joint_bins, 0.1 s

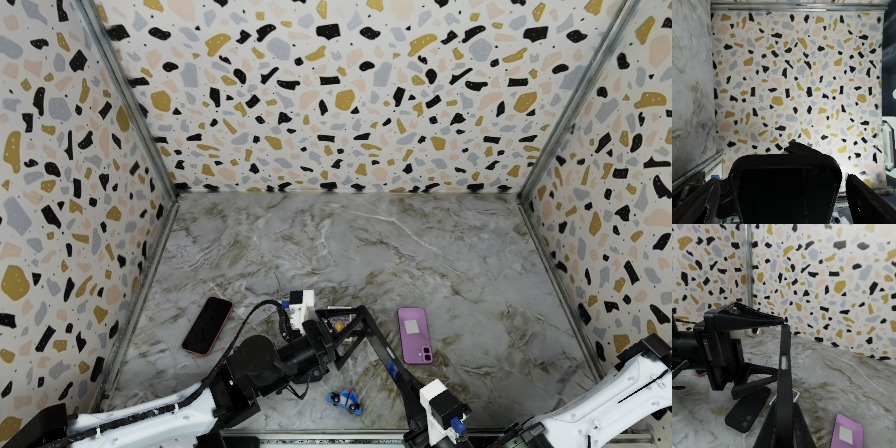R joints 117 57 39 -11 88 25, 58 -55 289, 88 47 0, 47 -88 8, 9. L joints -59 51 18 38 3 -91, 158 15 269, 46 -88 9, -4 8 100, 86. Camera -138 62 889, 65 -1 -76, 0 -100 1

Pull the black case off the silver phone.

128 128 128 128 128 128 0 128 128 128 128 128 128 237
